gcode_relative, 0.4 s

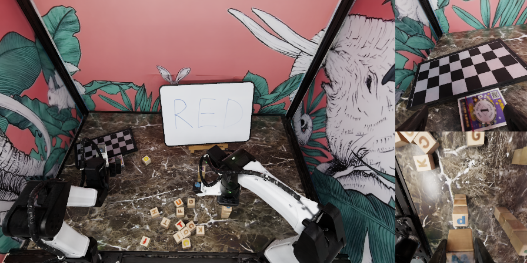R 181 -158 156, 1 -1 -100, 100 -7 1, 30. L 380 351 85, 87 31 -40, 23 -95 -23, 93. Camera -120 -50 893, 64 -1 -77, 1 -100 2

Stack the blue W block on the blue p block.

T1 G91 G1 X0.3 Y0.0 Z-0.1 A0.1 B-0.1 C0.0 S0.0
T2 G91 G1 X0.0 Y0.0 Z0.0 A0.0 B0.0 C0.0 S93.0
